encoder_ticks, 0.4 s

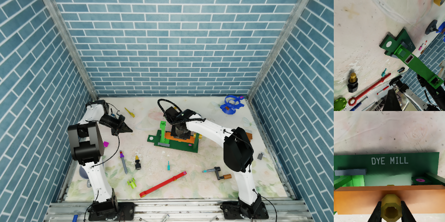R joints 43 122 103 -62 13 54, 355 -25 98, 26 -5 -96, -20 -98 0, 26. L joints 11 118 94 -77 47 -15, 370 251 133, 0 -74 -67, 51 -58 63, 0. Camera -126 62 903, 64 -1 -77, -1 -100 1
2537,3439,3224,1344,2197,2660,26,2170,3391,3113,1168,2578,1879,0

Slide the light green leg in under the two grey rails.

2540,3442,3227,1341,2194,2661,12,2095,3453,3121,1227,2654,2328,0
